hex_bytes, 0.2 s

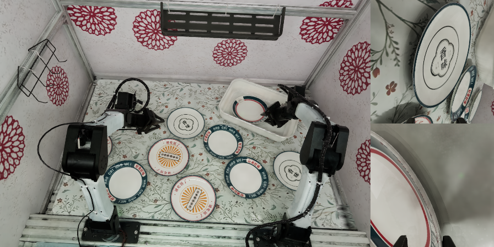R 390 858 615, -34 84 43, 52 55 -66, 27. L -100 820 548, 75 60 29, 55 -80 24, 33. Camera 900, 1 83 56, 100 -2 0

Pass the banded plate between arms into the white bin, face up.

7ED80D73481D7F1808B30800800800800800800A7B
